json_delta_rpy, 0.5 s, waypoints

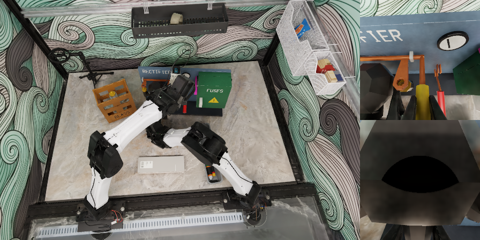R 464 46 111, 99 -13 -10, -13 -99 1, 34. L 434 -37 215, 74 -7 -67, -14 -99 -5, 16. Camera -103 -26 992, 46 -2 -89, -7 -100 -1

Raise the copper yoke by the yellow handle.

{"right": {"position": {"x": -0.6, "y": -0.6, "z": 0.5}, "rotation": {"roll": 0.4, "pitch": 0.1, "yaw": 0.3}, "grip": 0.26}, "left": {"position": {"x": 18.1, "y": -2.7, "z": 34.8}, "rotation": {"roll": -3.9, "pitch": -7.6, "yaw": 2.8}, "grip": 0.34}}
